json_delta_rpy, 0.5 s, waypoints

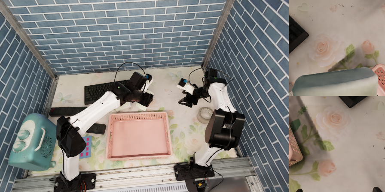R 361 -297 161, 33 58 -75, 87 -50 0, 73. L 353 -88 203, 41 -45 -80, -65 -76 10, 65. Camera -119 -46 904, 57 -4 -82, -9 -100 -1

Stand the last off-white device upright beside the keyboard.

{"right": {"position": {"x": -0.9, "y": 0.1, "z": -0.7}, "rotation": {"roll": 0.2, "pitch": 0.3, "yaw": 0.1}, "grip": 0.79}, "left": {"position": {"x": 57.1, "y": -9.4, "z": -39.4}, "rotation": {"roll": -0.1, "pitch": -0.8, "yaw": -29.9}, "grip": 0.27}}
